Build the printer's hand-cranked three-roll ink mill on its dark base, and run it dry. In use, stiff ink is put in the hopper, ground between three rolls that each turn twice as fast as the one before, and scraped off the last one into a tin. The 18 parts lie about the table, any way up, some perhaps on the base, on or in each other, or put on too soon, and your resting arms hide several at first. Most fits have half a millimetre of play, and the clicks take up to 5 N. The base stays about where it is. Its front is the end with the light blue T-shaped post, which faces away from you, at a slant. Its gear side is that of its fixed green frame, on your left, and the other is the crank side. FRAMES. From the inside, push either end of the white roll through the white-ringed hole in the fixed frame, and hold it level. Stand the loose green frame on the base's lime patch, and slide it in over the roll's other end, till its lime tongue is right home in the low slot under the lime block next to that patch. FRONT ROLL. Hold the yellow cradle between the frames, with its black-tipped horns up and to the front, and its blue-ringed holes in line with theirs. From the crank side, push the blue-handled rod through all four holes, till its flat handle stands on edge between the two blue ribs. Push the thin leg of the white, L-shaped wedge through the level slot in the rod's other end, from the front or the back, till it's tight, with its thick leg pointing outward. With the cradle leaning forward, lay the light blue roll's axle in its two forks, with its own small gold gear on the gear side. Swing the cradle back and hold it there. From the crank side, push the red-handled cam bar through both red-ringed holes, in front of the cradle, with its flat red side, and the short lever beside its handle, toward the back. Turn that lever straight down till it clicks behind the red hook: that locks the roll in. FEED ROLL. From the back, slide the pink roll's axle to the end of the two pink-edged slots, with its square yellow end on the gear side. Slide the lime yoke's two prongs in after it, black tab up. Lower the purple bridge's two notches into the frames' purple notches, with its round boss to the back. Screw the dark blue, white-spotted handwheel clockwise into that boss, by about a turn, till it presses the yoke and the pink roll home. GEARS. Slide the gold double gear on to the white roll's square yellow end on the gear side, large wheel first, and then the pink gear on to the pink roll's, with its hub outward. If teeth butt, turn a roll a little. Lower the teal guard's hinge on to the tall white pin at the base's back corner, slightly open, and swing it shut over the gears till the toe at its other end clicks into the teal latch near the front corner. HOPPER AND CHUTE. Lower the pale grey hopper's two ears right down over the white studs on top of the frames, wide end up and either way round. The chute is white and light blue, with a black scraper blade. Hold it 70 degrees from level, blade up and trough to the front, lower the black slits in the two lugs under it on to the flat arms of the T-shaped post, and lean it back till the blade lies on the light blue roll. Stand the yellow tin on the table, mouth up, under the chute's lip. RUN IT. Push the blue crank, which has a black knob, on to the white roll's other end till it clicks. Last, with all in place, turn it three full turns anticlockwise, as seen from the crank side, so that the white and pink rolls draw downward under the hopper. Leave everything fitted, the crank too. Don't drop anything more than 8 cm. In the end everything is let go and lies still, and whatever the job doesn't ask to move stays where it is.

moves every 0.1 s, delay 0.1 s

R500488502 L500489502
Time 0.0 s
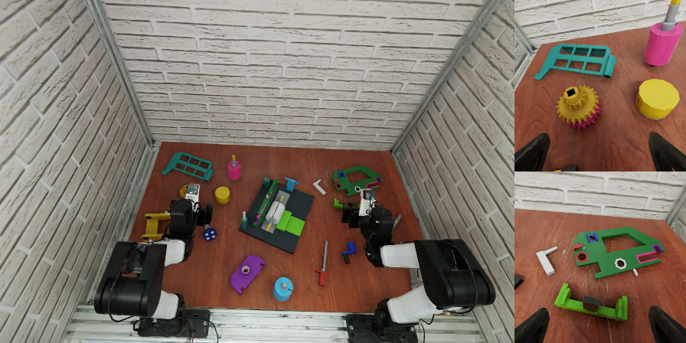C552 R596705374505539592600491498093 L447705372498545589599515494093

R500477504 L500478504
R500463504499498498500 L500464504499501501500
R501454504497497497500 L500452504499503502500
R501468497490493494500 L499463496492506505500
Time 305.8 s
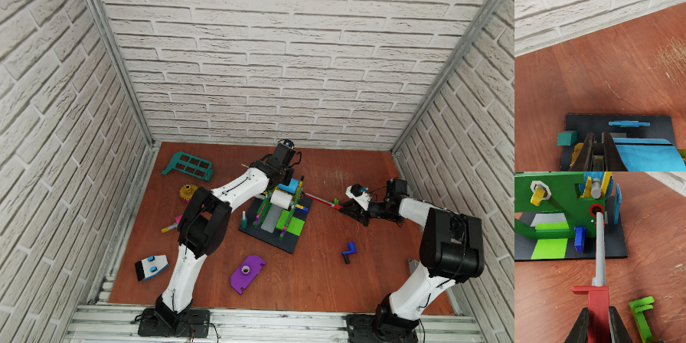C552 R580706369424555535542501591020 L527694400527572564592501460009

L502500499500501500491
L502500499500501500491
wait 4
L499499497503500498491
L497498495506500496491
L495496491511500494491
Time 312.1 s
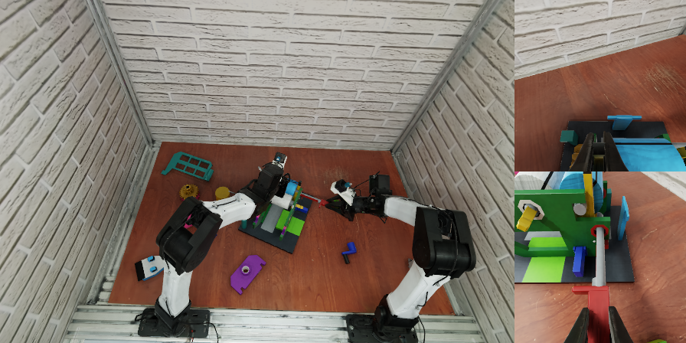C552 R567707374423554534541500591019 L524690393536547581591500459010

R474499513
R481499510
R487499507
R491499506
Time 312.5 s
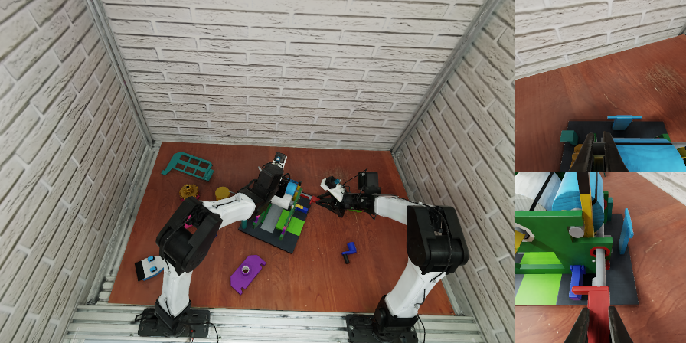C552 R559707377423554534541500591019 L524690393536547580591500459010

R491499506
R490500506
R491499506
R491499506
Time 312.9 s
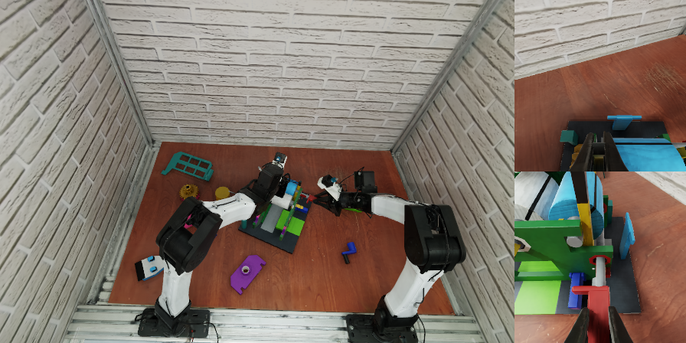C552 R557707378423554534541501591019 L524690393536547580591500459010

R493499505
R493499505
R492500505
R491499506
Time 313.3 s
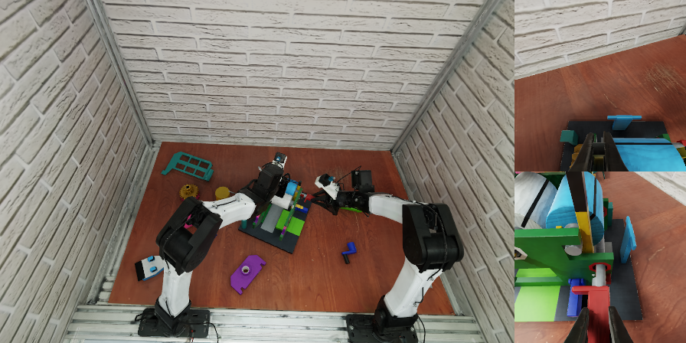C552 R555707379423554534541501591019 L524690393536547580591500459010

R490500507
R493500505
R496500504
R498500503
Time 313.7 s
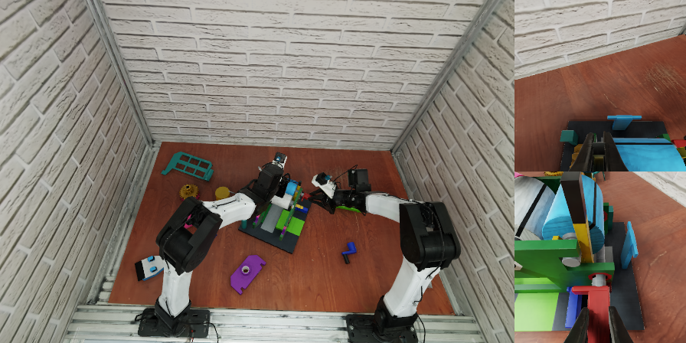C552 R552707380423554534541501591020 L524690393536547580591500459010

R498499503
R499499503
R499499503
R499499502
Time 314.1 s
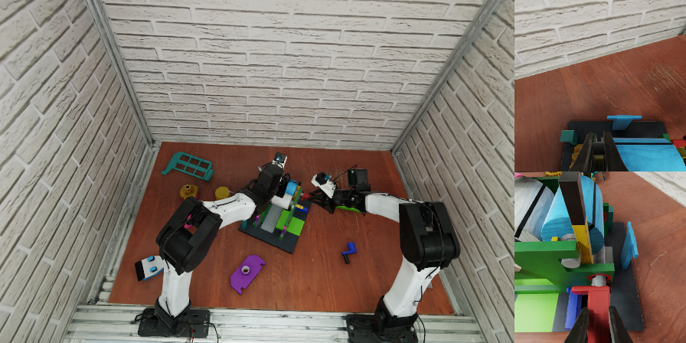C552 R552707380423554534541501591020 L524690393536547580591500459010

hold
hold
hold
hold
